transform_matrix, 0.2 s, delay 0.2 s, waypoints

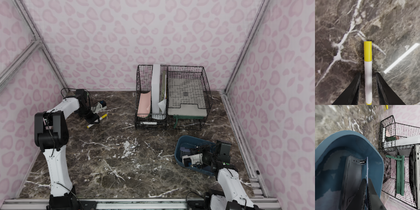R 250 -251 69, 62 52 -59, 65 7 75, 2. L 477 305 17, 20 -20 -96, -71 -70 0, 35. Camera -127 -62 879, 65 -1 -76, -1 -100 1
right matrix: -0.431 0.654 0.621 0.250 0.853 0.071 0.517 -0.251 0.294 0.753 -0.589 0.069; gripper: 0.002
left matrix: 0.676 -0.710 0.200 0.477 -0.680 -0.705 -0.204 0.305 0.285 0.002 -0.959 0.017; gripper: 0.035

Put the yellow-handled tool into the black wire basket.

right matrix: -0.427 0.656 0.622 0.246 0.856 0.072 0.511 -0.250 0.290 0.751 -0.593 0.066; gripper: 0.029
left matrix: 0.675 -0.710 0.201 0.474 -0.679 -0.704 -0.208 0.305 0.289 0.004 -0.957 0.016; gripper: 0.000
